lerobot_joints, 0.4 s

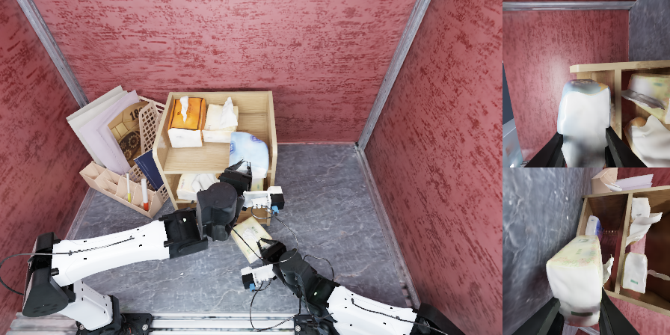R joints 52 46 3 21 14 -84, 207 -113 112, 75 56 -36, 29 21 93, 40. L joints -68 91 79 4 -50 86, 291 -69 381, 95 -30 -9, -8 5 -100, 41. Camera -139 -87 905, 64 1 -77, 1 -100 0
{"right_j1.pos": 51.8, "right_j2.pos": 45.6, "right_j3.pos": 2.9, "right_j4.pos": 21.3, "right_j5.pos": 13.7, "right_j6.pos": -84.0, "right_grip.pos": 43, "left_j1.pos": -67.8, "left_j2.pos": 90.5, "left_j3.pos": 79.1, "left_j4.pos": 4.2, "left_j5.pos": -50.1, "left_j6.pos": 85.6, "left_grip.pos": 44}

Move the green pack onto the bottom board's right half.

{"right_j1.pos": 51.8, "right_j2.pos": 45.6, "right_j3.pos": 2.9, "right_j4.pos": 21.1, "right_j5.pos": 13.7, "right_j6.pos": -84.0, "right_grip.pos": 36, "left_j1.pos": -63.3, "left_j2.pos": 92.2, "left_j3.pos": 76.8, "left_j4.pos": 9.1, "left_j5.pos": -41.2, "left_j6.pos": 86.8, "left_grip.pos": 38}
